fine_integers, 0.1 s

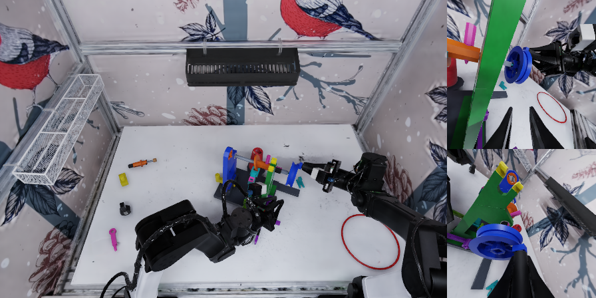R 367 -203 202, 57 80 -20, 64 -28 71, 18. L 279 -102 141, 64 -77 -6, -67 -59 44, 26. Camera -126 71 876, 65 0 -76, -1 -100 0
36687,-20297,20200,-15104,-18280,-19272,1760,27859,-10199,14089,17771,-3806,13495,2564

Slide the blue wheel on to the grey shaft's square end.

36710,-20301,20236,-15110,-18280,-19257,1198,27859,-10199,14089,17759,-3802,13501,2508
